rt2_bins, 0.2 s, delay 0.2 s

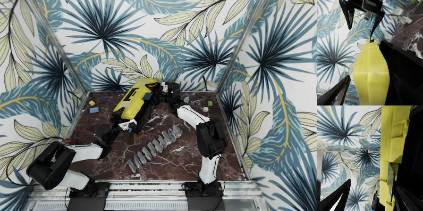R 479 -2 285, 54 83 -13, -8 -10 -99, 87. L 365 125 208, 91 -41 1, -17 -40 -90, 92. Camera -118 -58 894, 62 -1 -78, -1 -100 0

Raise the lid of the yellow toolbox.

0 128 128 128 128 128 128 15 128 128 128 128 128 128 145
